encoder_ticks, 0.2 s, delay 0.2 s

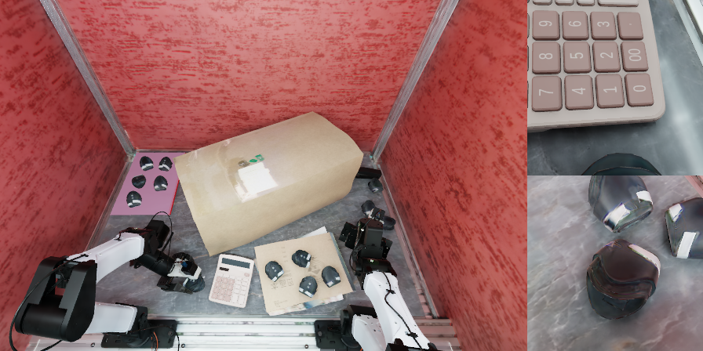R joints -7 52 22 -9 15 13, 273 -386 103, 70 -36 -61, -46 -89 0, 90. L joints -7 80 33 -54 45 102, 133 167 50, -22 -68 -70, -96 28 3, 54. Camera -122 -45 878, 64 -1 -77, 0 -100 1
1971,2639,2298,1945,2221,2196,90,1965,2953,2427,1435,2563,3211,54

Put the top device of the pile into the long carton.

1971,2639,2298,1945,2221,2196,91,2127,2840,2397,1639,2648,2914,14
